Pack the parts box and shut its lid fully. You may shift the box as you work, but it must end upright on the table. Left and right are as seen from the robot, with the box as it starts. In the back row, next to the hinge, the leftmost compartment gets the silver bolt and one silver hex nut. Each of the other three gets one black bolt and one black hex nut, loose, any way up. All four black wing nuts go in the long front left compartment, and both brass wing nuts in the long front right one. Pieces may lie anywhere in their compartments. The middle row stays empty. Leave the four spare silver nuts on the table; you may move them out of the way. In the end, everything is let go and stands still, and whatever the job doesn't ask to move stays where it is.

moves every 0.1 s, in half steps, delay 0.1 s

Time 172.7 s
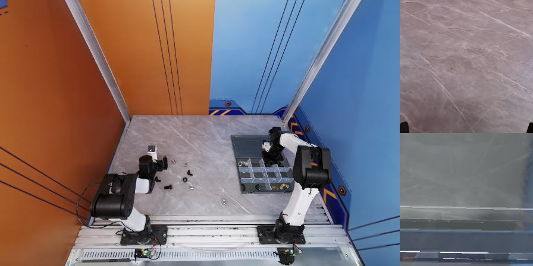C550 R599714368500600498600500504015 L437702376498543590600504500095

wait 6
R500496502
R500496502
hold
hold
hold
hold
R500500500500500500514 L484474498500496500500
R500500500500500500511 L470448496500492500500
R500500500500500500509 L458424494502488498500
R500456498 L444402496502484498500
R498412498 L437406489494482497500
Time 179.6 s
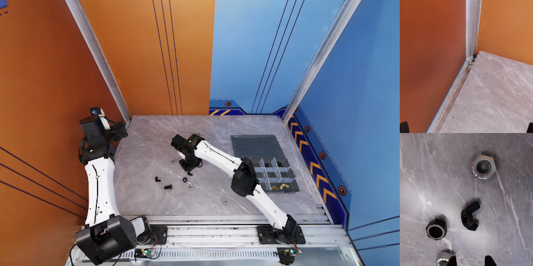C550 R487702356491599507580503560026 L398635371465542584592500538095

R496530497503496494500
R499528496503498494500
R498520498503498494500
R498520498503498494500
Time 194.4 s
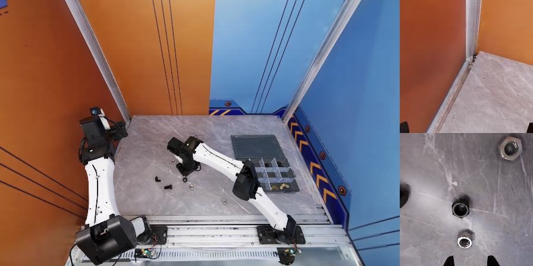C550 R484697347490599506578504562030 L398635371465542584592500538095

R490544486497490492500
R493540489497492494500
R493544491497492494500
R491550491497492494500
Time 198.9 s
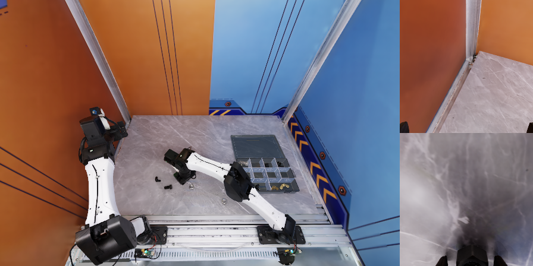C550 R480718346495600505574501567041 L398635371465542584592500538095

R498494502
R498494502
R500494502
R500494500
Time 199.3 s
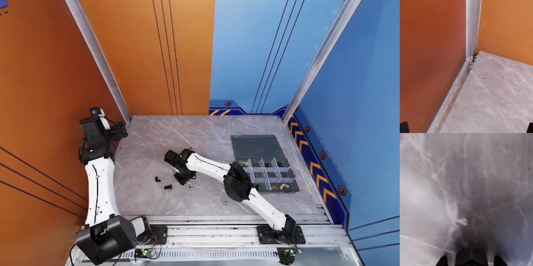C550 R480719346495600505574501567041 L398635371465542584592500538095

R500496500
R500496500
R500496500
R500496500
R500496500
R500496500
R500496500
R500496500
R500496500
R500496500
R500496500
hold
R500496500
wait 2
R500496500502502500460
R500496500502502500460
R498496500500502500477
R496496499500500500477
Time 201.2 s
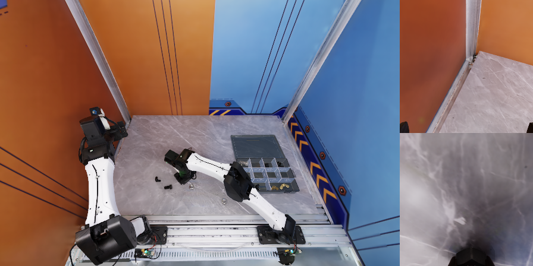C550 R481719346495600506575500566023 L398635371465542584592500538095

R496496501500500500477
R496496501
R496498501
R500504500
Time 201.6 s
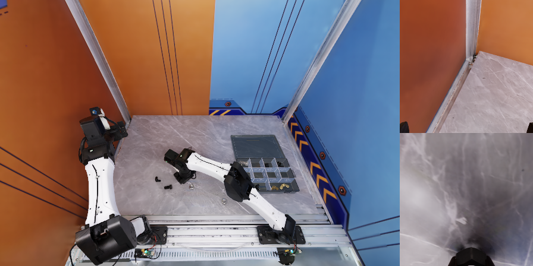C550 R480717347494600506575500566023 L398635371465542584592500538095

R500504500
R500508498
R502510498
R502510498
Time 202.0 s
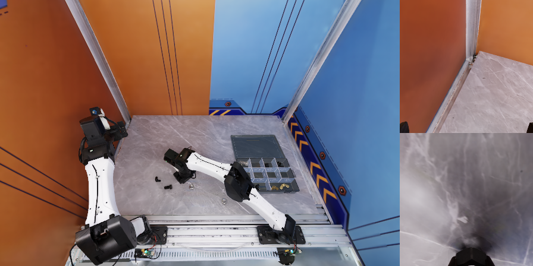C550 R480717347494600506575500566023 L398635371465542584592500538095

R502510500
R502510500
R502510500
R502510500
R502508500
R502506500
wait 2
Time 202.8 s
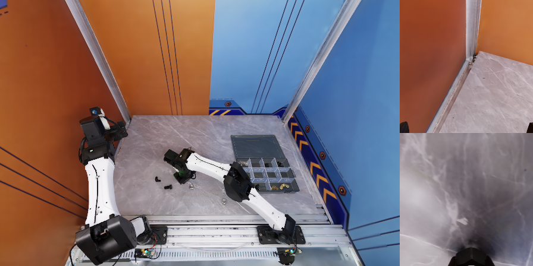C550 R480718347495600506575500566023 L398635371465542584592500538095

hold
R508454497500506502490
R517408496498512502490
R536380499498518502490
R554366501498520502490
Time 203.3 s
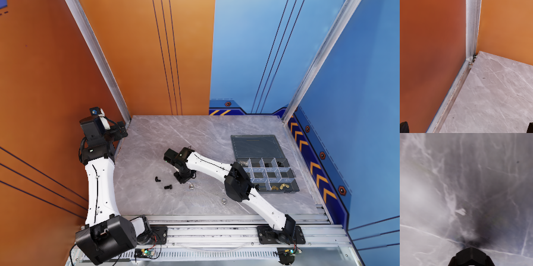C550 R481713346495600505576500565023 L398635371465542584592500538095

R581390501496520499490
R593404511496522499490
R595420515498520502490
R591442517497518504490
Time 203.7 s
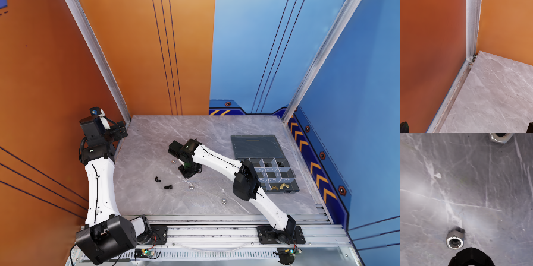C550 R491700347498600504582500558023 L398635371465542584592500538095

R589460516499516504490
R586468518499516506490
R556468518503512510490
R554468520505512511490
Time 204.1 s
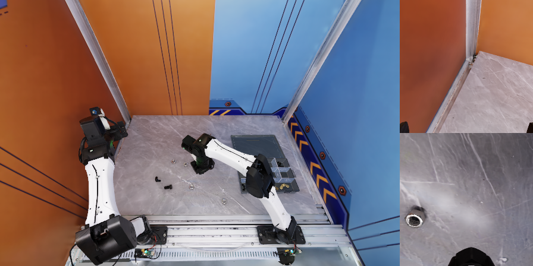C550 R506698349502600501587498549023 L398635371465542584592500538095

R560470518505512511490
R576474519503512508490
R560470518503510510490
R562470521503508510490
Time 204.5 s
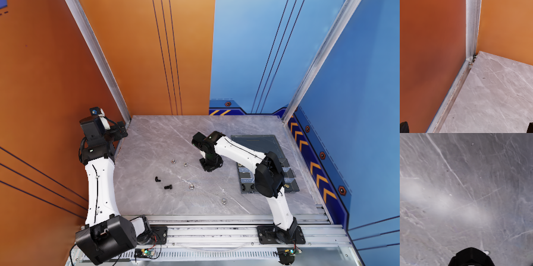C550 R517697352502600501591498542023 L398635371465542584592500538095

R564474517503508508490
R579478513503510506490
R563476511503508506490
R563474515505508509490
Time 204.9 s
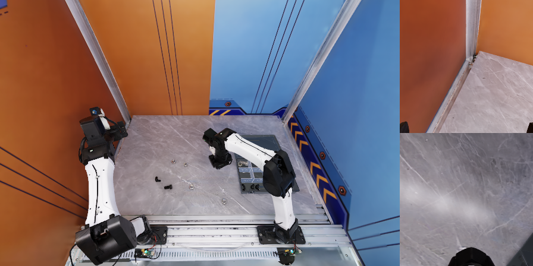C550 R528696355502600500593499535023 L398635371465542584592500538095

R565478515503508508490
R581482513501508506490
R565480511503506506490
R563478511503506506490
